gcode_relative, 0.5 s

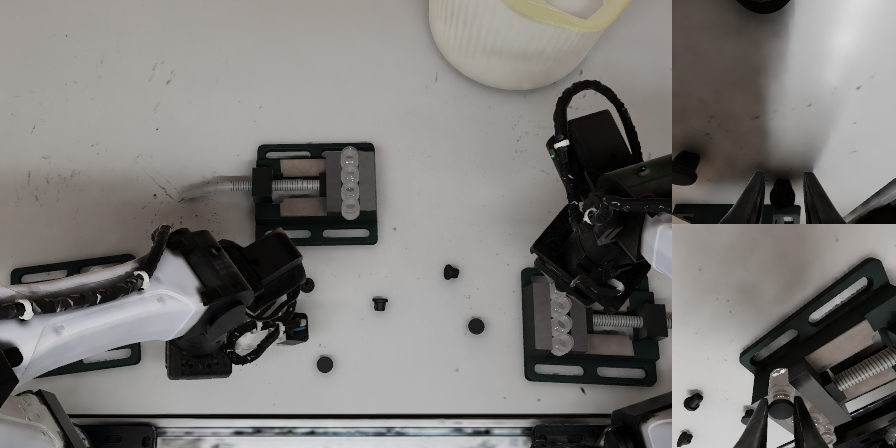R 184 -243 67, -2 1 -100, -67 -75 0, 17. L 125 169 16, -1 23 -97, -100 -6 -1, 27. Camera -34 3 878, 33 1 -94, 0 -100 -1

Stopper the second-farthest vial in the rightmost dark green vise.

T1 G91 G1 X-0.7 Y0.1 Z-1.1 A-0.5 B0.5 C0.0 S28.3
T2 G91 G1 X0.0 Y0.0 Z0.0 A0.1 B-0.1 C0.0 S0.0
